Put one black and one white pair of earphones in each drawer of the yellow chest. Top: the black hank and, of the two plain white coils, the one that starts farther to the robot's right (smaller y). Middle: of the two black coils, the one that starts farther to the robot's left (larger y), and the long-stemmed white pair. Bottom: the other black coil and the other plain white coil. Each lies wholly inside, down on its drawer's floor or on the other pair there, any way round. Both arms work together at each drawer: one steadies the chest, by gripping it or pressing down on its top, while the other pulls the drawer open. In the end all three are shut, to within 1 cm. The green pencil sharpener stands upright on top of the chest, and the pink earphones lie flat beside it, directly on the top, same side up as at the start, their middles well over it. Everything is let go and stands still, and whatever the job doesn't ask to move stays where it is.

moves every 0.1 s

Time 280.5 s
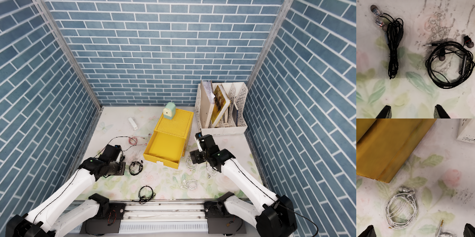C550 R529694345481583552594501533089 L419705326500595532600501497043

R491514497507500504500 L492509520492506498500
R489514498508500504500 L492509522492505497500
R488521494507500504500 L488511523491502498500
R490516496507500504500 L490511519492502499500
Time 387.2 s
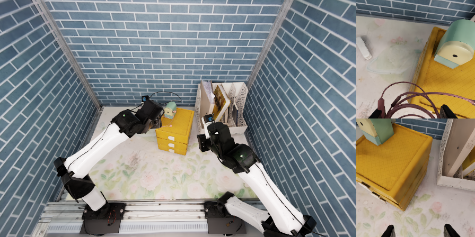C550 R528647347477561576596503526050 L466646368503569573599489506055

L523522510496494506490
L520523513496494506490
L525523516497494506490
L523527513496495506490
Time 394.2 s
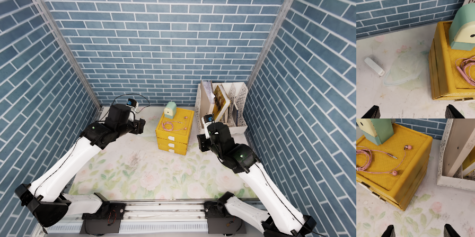C550 R528647347477561576596503526050 L448646365519561577597502474067

L499503501501508499500
L498504501500508499500
L500503502500507499500
L503504503500506499500
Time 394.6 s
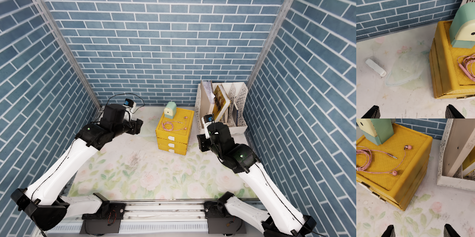C550 R528647347477561576596503526050 L446645365522561576596502471067

L505505502500505499500
L505505503500505499500
L505505503500504498500
L505504503500504498500
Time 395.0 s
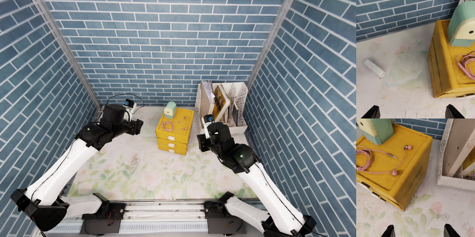C550 R528647347477561576596503526050 L446646365524561576595502469067

L504503503500503499500
L503501502
L502501502
L501502502
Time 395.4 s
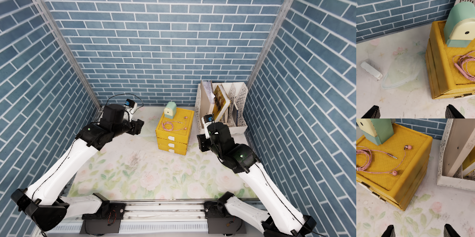C550 R528647347477561576596503526050 L447646365526560576594501467067

L500502501
L499503501
L499503501
L500503500
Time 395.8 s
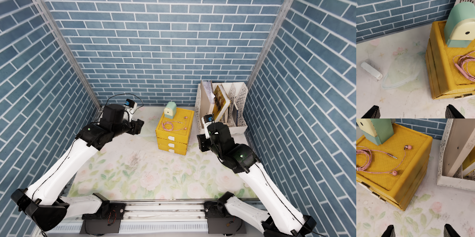C550 R528647347477561576596503526050 L447646365526560576594501467067

L500502500
hold
hold
hold
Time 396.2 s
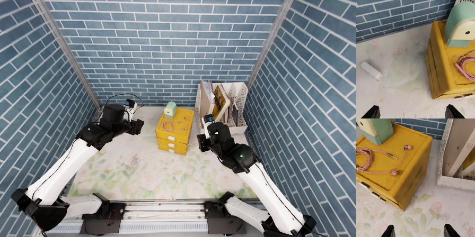C550 R528647347477561576596503526050 L447646365526560576594501467067

hold
hold
hold
hold
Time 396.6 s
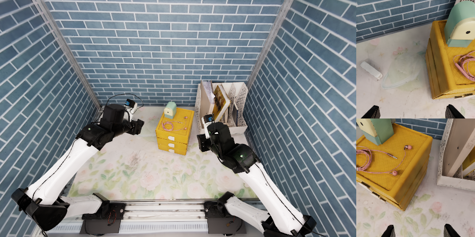C550 R528647347477561576596503526050 L447646365526560576594501467067

done
